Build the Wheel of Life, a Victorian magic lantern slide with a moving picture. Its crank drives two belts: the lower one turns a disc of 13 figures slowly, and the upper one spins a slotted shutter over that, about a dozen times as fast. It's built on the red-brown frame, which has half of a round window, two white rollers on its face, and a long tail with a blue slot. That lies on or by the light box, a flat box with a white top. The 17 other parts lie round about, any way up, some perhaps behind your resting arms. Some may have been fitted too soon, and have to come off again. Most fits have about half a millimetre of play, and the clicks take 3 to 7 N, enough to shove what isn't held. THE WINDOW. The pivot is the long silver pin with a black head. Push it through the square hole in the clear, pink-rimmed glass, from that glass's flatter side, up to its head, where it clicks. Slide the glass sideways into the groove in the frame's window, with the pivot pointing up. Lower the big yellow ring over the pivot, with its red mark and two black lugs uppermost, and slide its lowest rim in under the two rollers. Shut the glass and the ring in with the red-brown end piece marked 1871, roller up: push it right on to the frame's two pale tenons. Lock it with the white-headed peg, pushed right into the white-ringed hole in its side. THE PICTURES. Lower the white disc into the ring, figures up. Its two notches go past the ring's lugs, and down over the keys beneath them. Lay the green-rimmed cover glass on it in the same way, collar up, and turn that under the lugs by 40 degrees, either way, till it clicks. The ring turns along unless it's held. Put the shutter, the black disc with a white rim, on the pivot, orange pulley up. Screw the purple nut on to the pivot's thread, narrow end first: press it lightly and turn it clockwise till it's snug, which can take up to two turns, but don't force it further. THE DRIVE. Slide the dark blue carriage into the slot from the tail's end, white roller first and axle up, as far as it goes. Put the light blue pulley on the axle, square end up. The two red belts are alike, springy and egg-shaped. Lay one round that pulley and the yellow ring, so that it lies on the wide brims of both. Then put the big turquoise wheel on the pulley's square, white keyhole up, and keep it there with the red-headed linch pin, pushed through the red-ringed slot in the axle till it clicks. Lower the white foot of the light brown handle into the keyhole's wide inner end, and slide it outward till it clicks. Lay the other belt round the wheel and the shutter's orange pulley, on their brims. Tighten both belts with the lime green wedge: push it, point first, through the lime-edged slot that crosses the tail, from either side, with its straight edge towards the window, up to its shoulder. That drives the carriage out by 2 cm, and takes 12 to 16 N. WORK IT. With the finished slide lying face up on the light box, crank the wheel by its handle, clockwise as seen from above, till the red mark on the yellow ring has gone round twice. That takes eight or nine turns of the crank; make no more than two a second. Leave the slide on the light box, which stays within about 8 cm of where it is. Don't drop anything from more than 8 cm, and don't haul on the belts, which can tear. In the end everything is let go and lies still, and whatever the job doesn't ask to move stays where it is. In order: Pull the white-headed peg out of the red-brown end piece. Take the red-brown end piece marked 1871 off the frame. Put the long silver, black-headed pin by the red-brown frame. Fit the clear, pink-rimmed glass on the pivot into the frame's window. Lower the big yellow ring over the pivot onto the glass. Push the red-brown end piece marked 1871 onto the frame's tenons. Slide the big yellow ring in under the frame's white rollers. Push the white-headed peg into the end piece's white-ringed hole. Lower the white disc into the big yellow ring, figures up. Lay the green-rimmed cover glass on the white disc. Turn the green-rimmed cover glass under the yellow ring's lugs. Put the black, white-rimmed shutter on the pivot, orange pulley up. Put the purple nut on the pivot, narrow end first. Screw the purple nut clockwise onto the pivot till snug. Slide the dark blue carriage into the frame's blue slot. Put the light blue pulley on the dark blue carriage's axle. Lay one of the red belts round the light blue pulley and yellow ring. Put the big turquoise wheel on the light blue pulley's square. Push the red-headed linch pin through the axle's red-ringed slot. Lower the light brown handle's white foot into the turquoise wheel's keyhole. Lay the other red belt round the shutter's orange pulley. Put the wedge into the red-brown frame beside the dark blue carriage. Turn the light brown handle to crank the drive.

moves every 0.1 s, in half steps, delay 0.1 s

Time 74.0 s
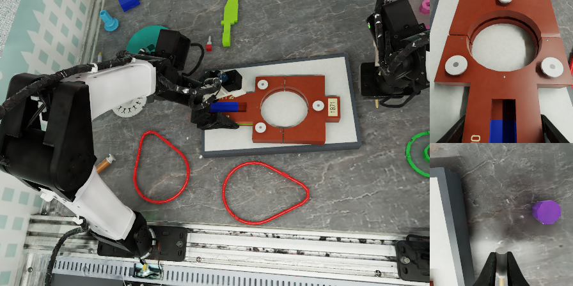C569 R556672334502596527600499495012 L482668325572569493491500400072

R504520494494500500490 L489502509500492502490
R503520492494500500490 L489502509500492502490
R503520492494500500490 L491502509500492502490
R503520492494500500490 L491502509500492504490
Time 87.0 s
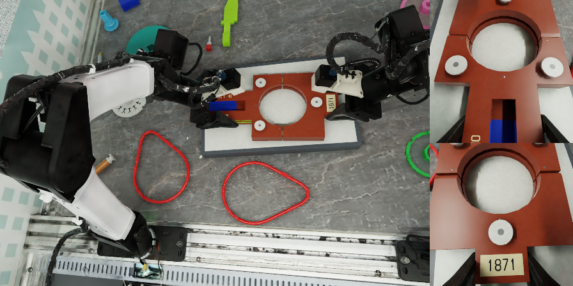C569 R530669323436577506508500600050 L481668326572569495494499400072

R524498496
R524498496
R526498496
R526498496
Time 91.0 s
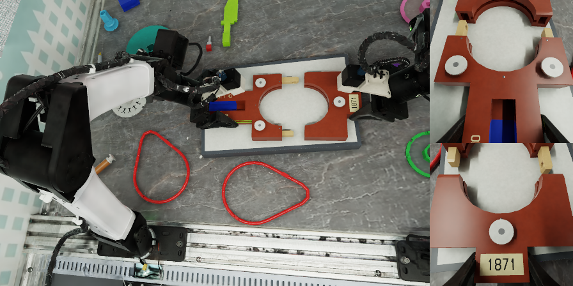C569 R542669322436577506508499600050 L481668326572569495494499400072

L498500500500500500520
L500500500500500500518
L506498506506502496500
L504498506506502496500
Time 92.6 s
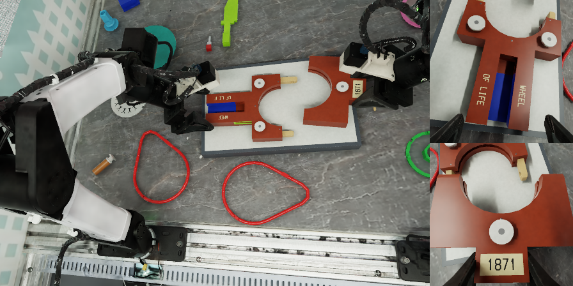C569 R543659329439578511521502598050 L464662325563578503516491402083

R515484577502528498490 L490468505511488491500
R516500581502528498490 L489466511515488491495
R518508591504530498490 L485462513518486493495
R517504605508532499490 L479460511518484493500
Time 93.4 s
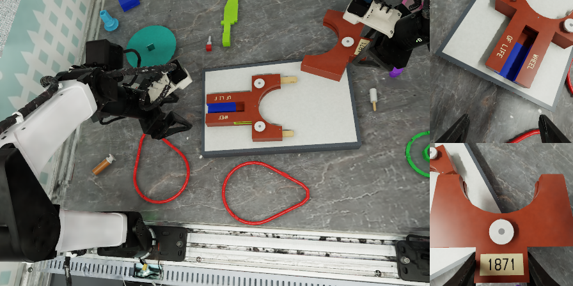C569 R547658351447580527549503587050 L450660322554583518546489412074

R520526615514534503490 L476466532524482494500
R520528613514532503490 L478468534524482494500
R520538611516530503490 L469466540524478496500
R519544609518528503490 L463466545526474498500
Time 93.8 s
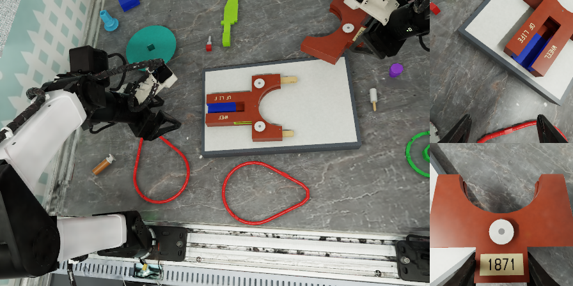C569 R549665361451580534561504579050 L443660323547584525560490421070

R514532591518522503490 L475466542526482496500
R511536575518516503490 L471466544528480498491
R508534564518510501490 L463466549528478498491
R508532556518506499490 L450468554530470500491
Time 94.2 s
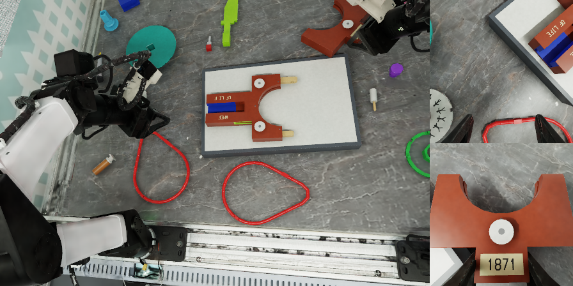C569 R550670368452578539567504574050 L435660325539586533574492433061

R509530543514504497490 L442466558530466500495
R508522536512504497490 L442466562530466502493
R506506536514502497490 L438464566532466502495
R506500536516502499490 L437466570534466504493
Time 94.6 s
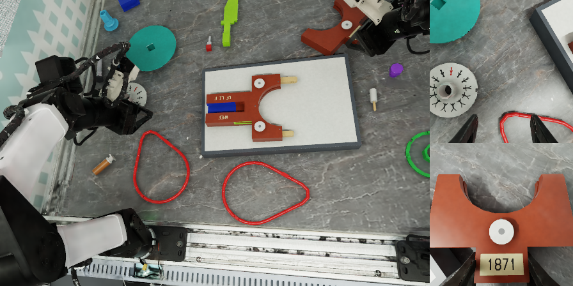C569 R550674369453579540568504573050 L423660328527587542589495454053

R506500534514502499490 L433468573534466504500
R504500530512500499490 L431472575534468504494
R505500522510500499490 L431476577532468504500
R503494518508500499490 L429484581532470504495
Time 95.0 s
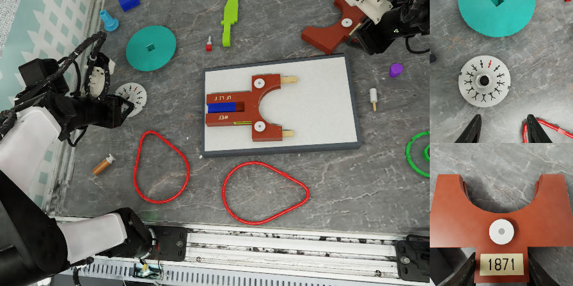C569 R551676371454578542569501572050 L411661332513586550597498478045

R501488514508500499490 L428486585532472504500
R499490510 L428486591532474506500
R498492506 L434482593532480506500
R498494502 L444470594535486508500
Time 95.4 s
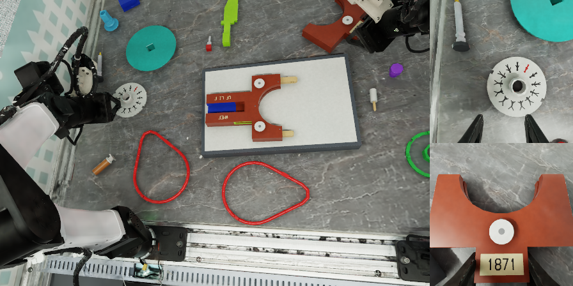C569 R551675373454577545569499572050 L401668336502587550600498499042

R498496500 L460454589537496510500
L464448589539498511500
L470448584537502510500
L470454582535502510500
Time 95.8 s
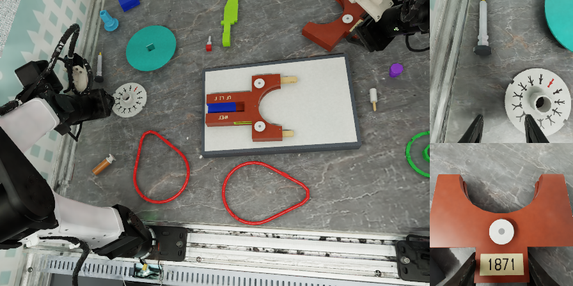C569 R551675373454576545569499572050 L395670340496585552600499509042

L471454578533504510500
L477452576533506510500
L479450576533506510500
L479450576533508510500
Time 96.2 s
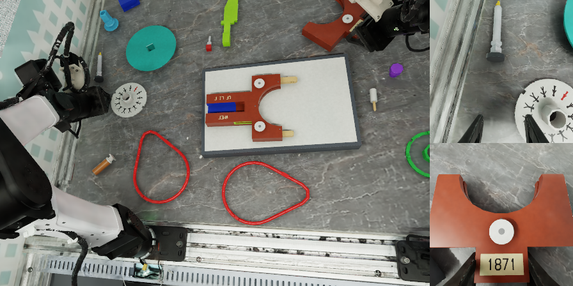C569 R551675373454576545569499572050 L392671342493585552599499515042

L479450574533508510500
L481450571531508510500
L487448569531510510500
L491446567531514510500
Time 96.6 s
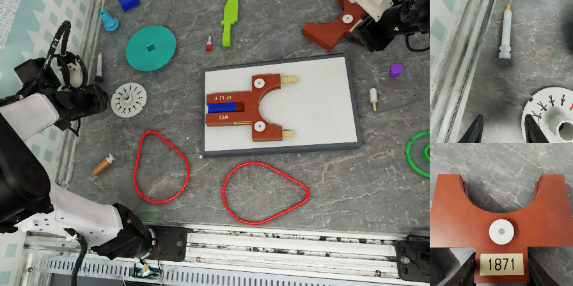C569 R551675373454576545569499572050 L390672343491585553598499519042

L494446565531516510500
L496448564529516510500
L496448562529516510500
L496448562529516510500
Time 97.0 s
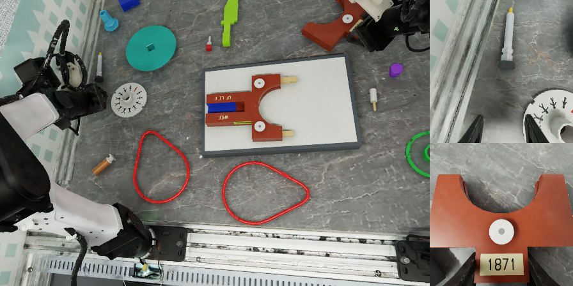C569 R551675373454576545569499572050 L389671344490584553598500519042

L498452556529516508500
L501462544522514506500
L502474530516510505500
L501484520510506503500
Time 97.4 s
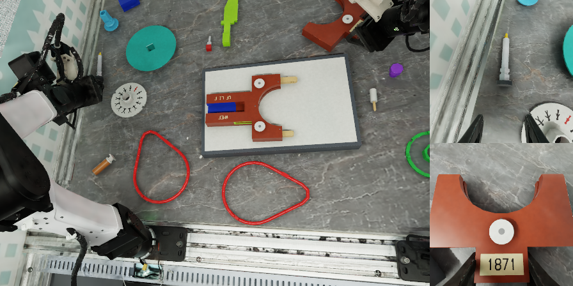C569 R551675373454577545569499572050 L389667350491578562599500514042

L499490512506504502500
L498496506
hold
hold
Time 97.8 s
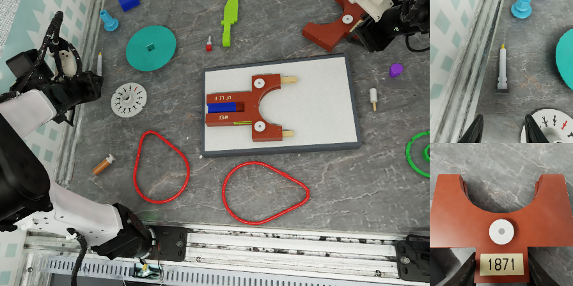C569 R551675373454577545569499572050 L389665352491576564599501512042

L500502496
L500502496
L500502496
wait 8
R500504502
R500510502
R500510502
R498516502
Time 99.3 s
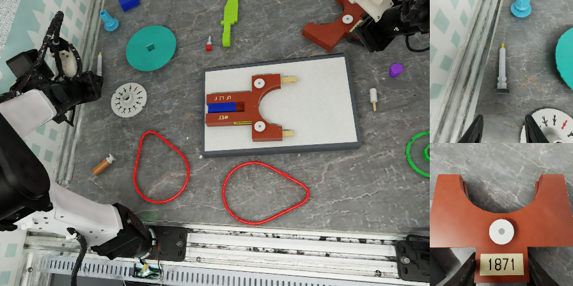C569 R551675373454577545569499572050 L389666351492576564599501512042

R496522502
R496522502
R498524502
R500524500
R500526498
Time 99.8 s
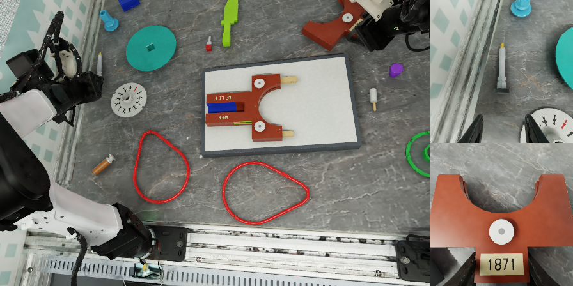C569 R551675374454576546569498572050 L389666351492576564599501512042

R500526498
R500526498
R500526496
R500528494
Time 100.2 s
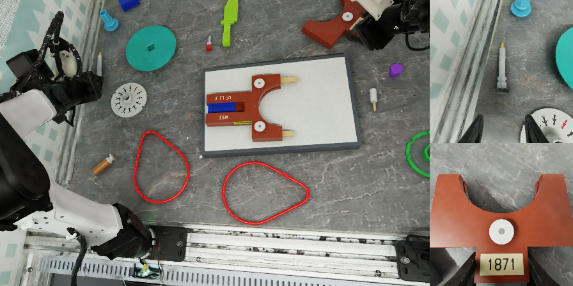C569 R551674375454575547569497572050 L389666351492576564599501512042

R499526492
R499518492
R500506496
R500506496
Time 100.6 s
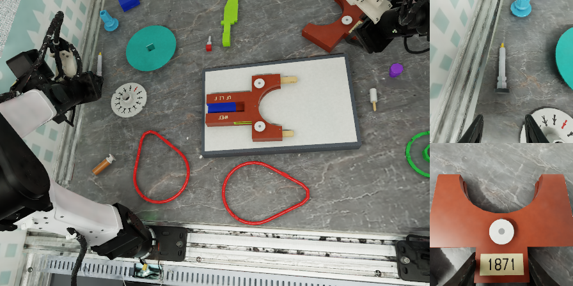C569 R551677374454576546569498572050 L389666351492576564599501512042

R500506496
R500506496
R500500500500500500490
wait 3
R500500500500500500514
R500500500500500500512
R500500500500500500509
R500502496
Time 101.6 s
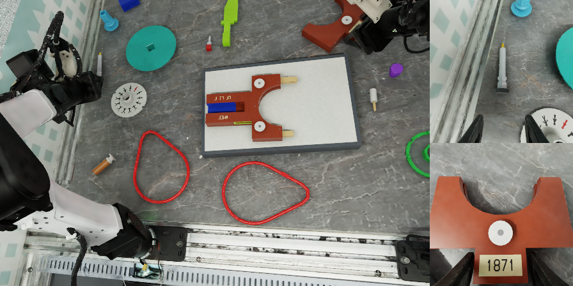C569 R551677375454575547569497572062 L389666351491576564599501512042

R500504496
R500504496
R509492487
R517480481
R524466474
R526446474
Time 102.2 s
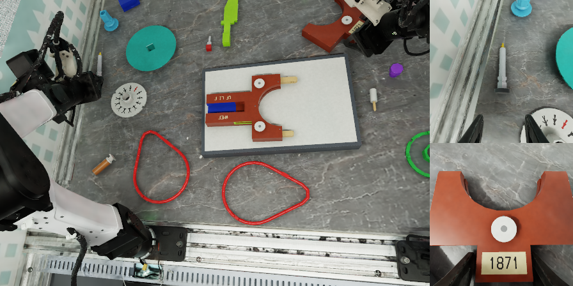C569 R551678373454576545569499572062 L389666351491576564599501512042

R523446480
R516448493506498500500
R506456500506496500500
R504464498506496500500
